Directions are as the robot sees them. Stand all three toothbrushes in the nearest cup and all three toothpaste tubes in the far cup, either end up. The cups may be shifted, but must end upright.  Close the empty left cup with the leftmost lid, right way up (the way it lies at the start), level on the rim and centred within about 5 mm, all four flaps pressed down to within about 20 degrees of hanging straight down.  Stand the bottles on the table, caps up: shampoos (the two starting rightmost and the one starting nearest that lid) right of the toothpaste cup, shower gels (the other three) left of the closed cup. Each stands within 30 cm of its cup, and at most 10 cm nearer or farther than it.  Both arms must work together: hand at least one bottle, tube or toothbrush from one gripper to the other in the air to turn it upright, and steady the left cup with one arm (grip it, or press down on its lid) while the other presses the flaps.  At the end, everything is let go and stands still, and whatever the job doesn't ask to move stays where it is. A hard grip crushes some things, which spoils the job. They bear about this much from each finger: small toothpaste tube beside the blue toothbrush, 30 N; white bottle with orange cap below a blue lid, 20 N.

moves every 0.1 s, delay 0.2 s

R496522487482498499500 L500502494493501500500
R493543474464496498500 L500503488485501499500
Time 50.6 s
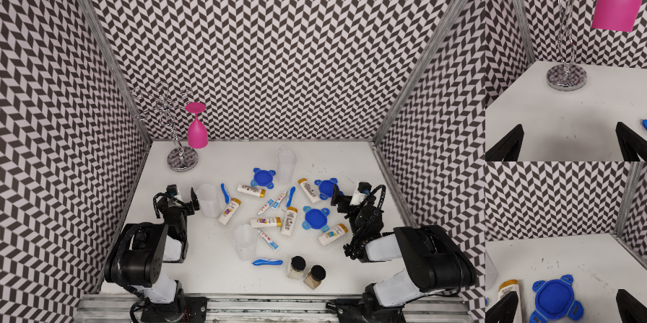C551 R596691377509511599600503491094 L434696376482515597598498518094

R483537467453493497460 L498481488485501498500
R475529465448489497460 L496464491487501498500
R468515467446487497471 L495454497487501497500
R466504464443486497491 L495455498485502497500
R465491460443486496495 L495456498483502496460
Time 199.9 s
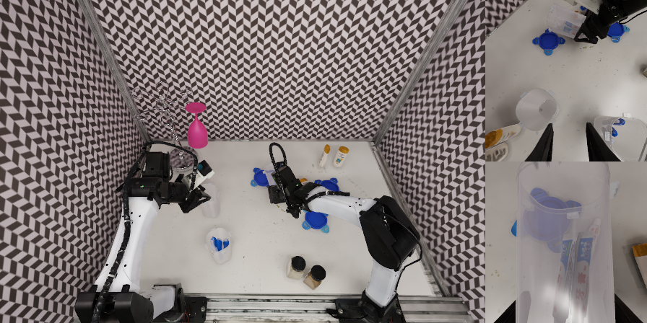C551 R532709380488579561598499520069 L467665354558572539556499417033

R488495460504498503500
R492492473504499503500
R496491481503499503500
R498488490503500504500
R500486494504501504500
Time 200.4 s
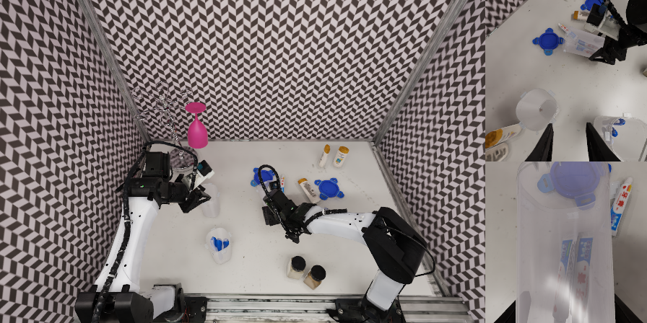C551 R526713365487580559597497526069 L467665354558572539556499417033

R500486495504501504500
R500485495504501504500
R499486495503500503500
R500486495503500503500
R499487496503500503500
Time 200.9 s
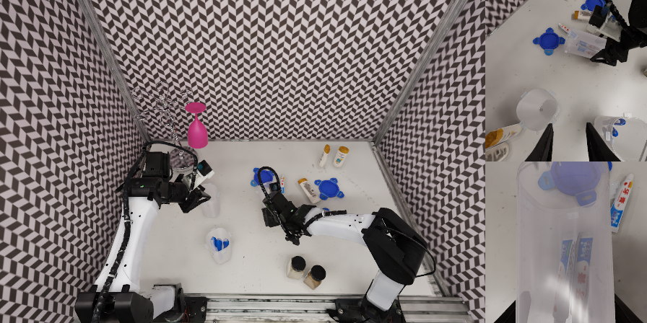C551 R527713365486579560597498525069 L467665354558572539556500417033

R500492498
R500498499
hold
R501503500
R500502500
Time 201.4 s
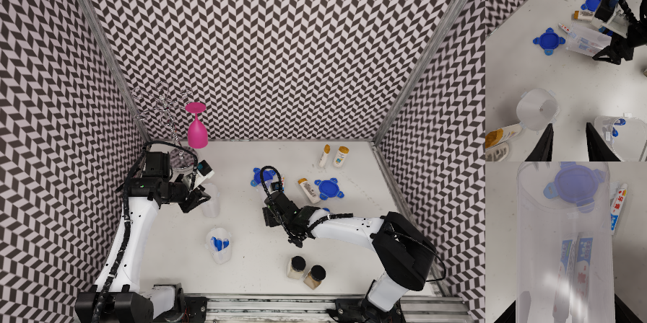C551 R526709364484577562597500525069 L467665354558572539556500417033

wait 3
R497503502501500501500
R495505505502500503500
R496513503501500502500
R499522501500500500500
R501526499498500498500
R502528498497500497500
R502521498498500497500
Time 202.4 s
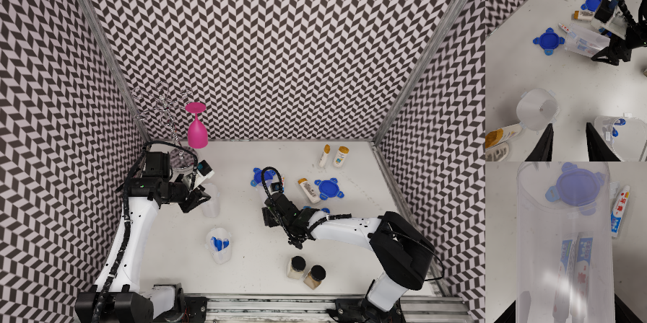C551 R526712364483575564597502525069 L467665354558572539556500417033

R502516499
R502512499
R501511499
R501510499498500498525
R501510499498500498525
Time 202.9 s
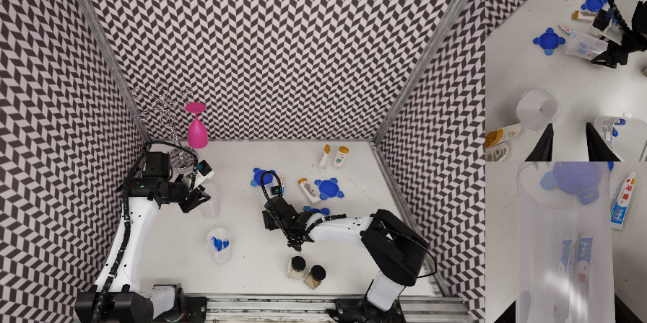C551 R526715364483576563597501525069 L467665354558572539556500417033

R510519488490498492515
R519528477482497486500
R522522473471496482500
R521511475462496482500
R513494486458497484500
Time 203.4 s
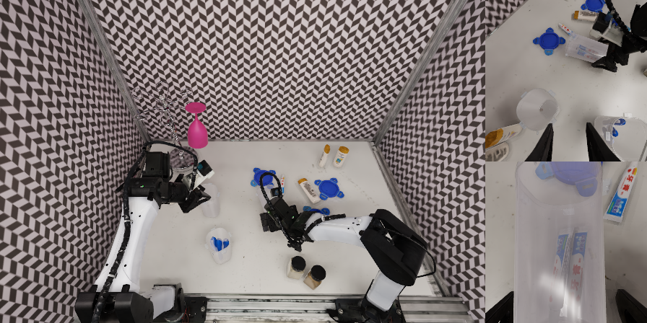C551 R528719361488582556597496526093 L467665354558572539556500417033

R512488491456499486500
R512494489454499485500
R514502484453498484500
R511509486458499486500
R508510491463499490500
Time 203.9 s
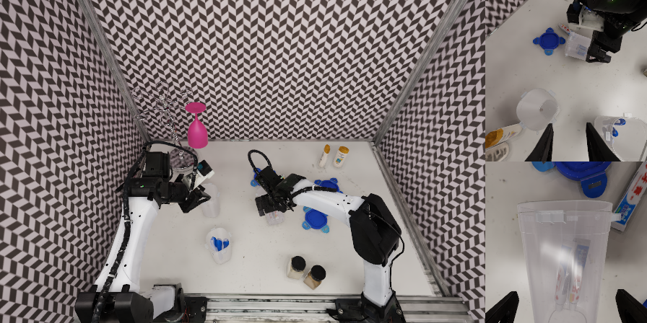C551 R524710370497597522596497526093 L467665354558572539556500417033

R505509494473500494500
R502507498482500497500
R507506490486499497500
R508506487488499498500
R510507484489499497500
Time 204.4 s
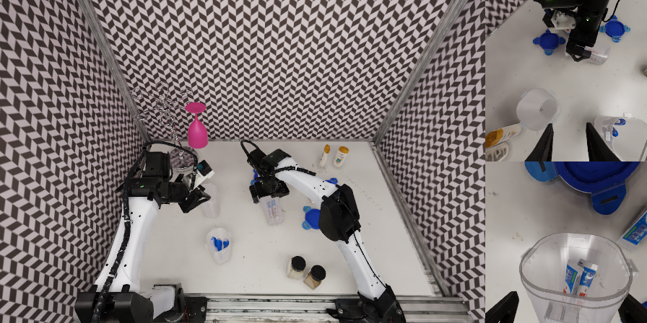C551 R521712377500600503597499525093 L467665354558572539556500417033

R510507486490499497500
R509507488491499498500
R508507489491499498500
R507507491492499498500
R506506493494500498500
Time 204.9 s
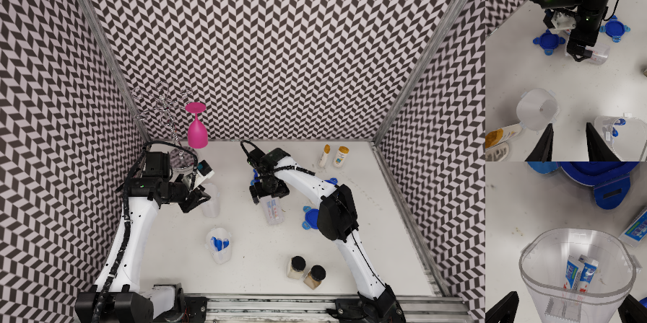C551 R522712374501600498597500526093 L467665354558572539556500417033

R504503495497500499500
R501499497
hold
hold
hold
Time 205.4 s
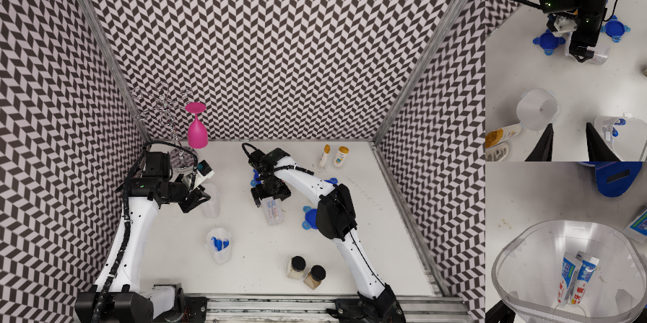C551 R523714373502600493596500526093 L467665354558572539556500417033

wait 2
R499497501
R499496501
R499496502
R499496502
R499497502
R499496501
R499497501
R499497501
R499497501
R500496501
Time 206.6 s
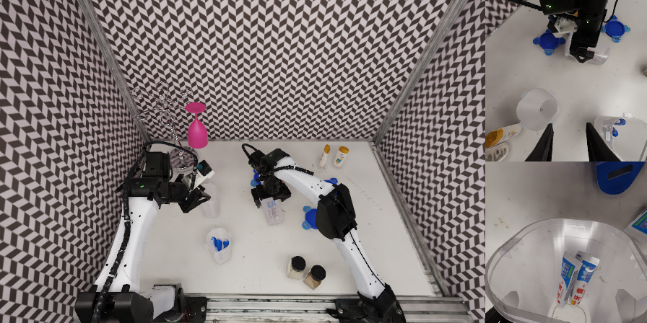C551 R523715373503600493596499526093 L467665354558572539556500417034

R500497500
R500497500
hold
hold
hold
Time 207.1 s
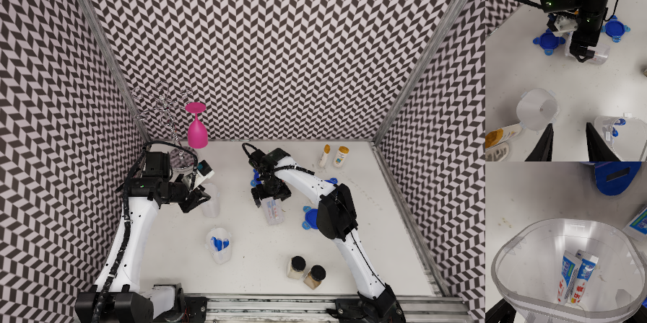C551 R523713373502600494596500526093 L467665354558572539556500417034

hold
R499503502500499500500
R497504504501498501500
R499507502501499500495
R501509500499498500495
R502509498499499499490
R501505499499499500490
R500502500500499500490
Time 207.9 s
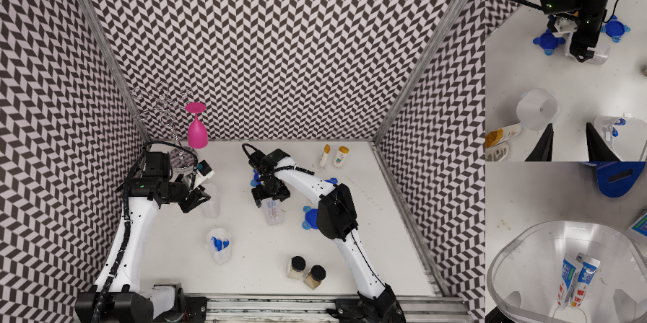C551 R523715373502600493596500527085 L467665354558572539556500417034

R500501501500499500490
R500500501500499500490
R500500501500499500490
R499500501501499500490
R499499502501499500495
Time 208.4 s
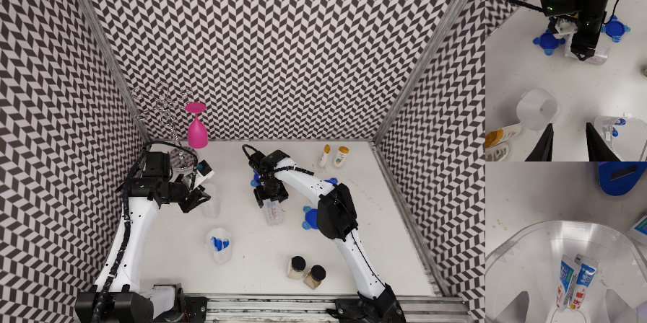C551 R523716373502600493596500527072 L467665354558572539556500417034

R497491506505499502495
R495482511509499504495
R493471513514499507505
R493462514518499508500
R489457517523498511500
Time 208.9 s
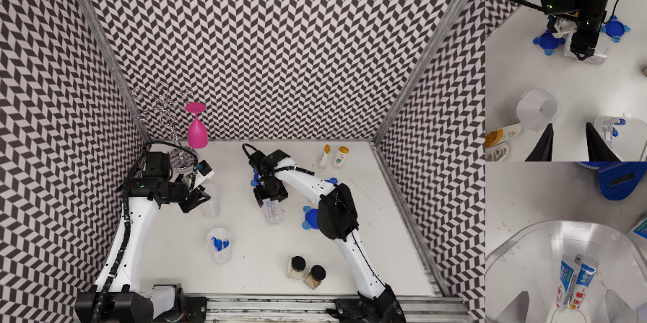C551 R523714374500600498596501528072 L467665354558572539556500417034

R484455522528496513500
R481463520530493513500
R479469518531491513500
R478474517531491512500
R477474519532491513500
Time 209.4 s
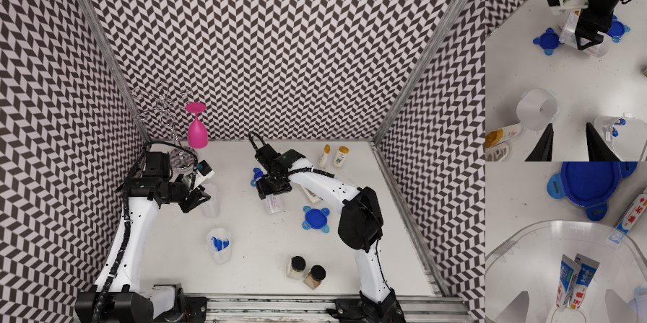C551 R522700376487596523594505533072 L467665354558572539556500417034

R475471521533491515500
R473468521533491517500
R470466521533491520500
R468466521532490522500
R467469520531488524500
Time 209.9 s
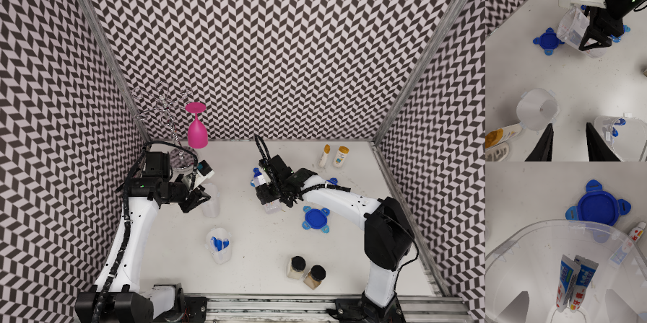C551 R518696377471583547589505546072 L467665354558572539556500417034

R466471518530486527500
R467469517531484528500
R469464516532484529500
R472458517534484530500
R474456516536483530500
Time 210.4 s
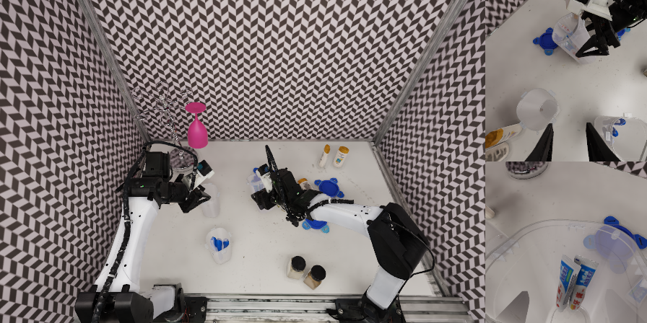C551 R512698377447561559579509561072 L467665354558572539556500417034

R477467513534484525500
R479483509530484521500
R484497506523487515500
R487502504519489512500
R491499504515493509500
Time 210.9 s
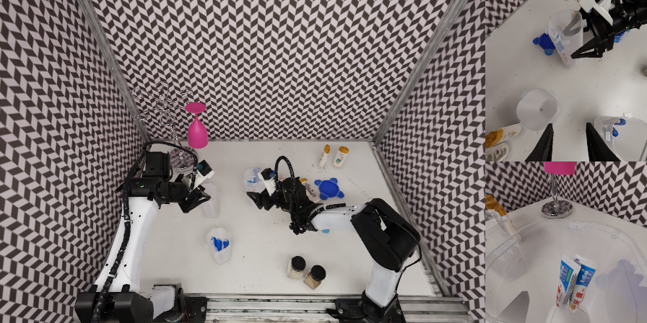C551 R506696381426530561565506576072 L467665354558572539556500417034

R493498504511495507500
R495495503508497506500
R497494503507498505500
R498495503505499505500
R498497503505499504500
